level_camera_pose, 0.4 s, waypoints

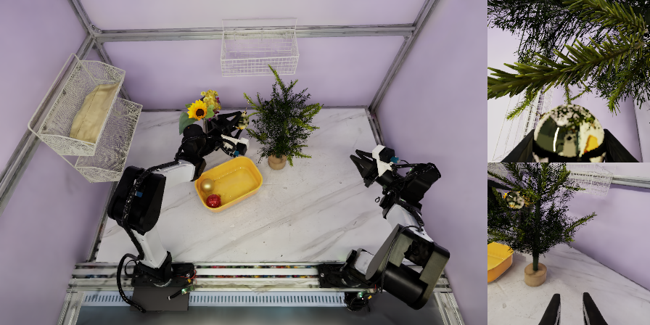R 340 674 444, -64 4 77, 75 -18 64, 19. L -32 657 583, 76 -5 65, 10 99 -4, 56. Camera 908, -2 85 53, 100 3 0
R585668361436504577575482564019 L492664396576495565510599496056

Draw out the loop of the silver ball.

R585668361437505577575481563020 L492665396576496565509599495052
